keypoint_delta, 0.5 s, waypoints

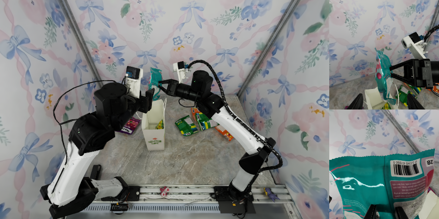R -19 416 474, -91 3 41, 31 70 64, 24. L -70 357 382, 35 19 92, 93 1 -36, 62. Camera 887, 1 78 62, 100 -1 0

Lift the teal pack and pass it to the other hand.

R500487500505481506499474503 L500500500504500498496500502
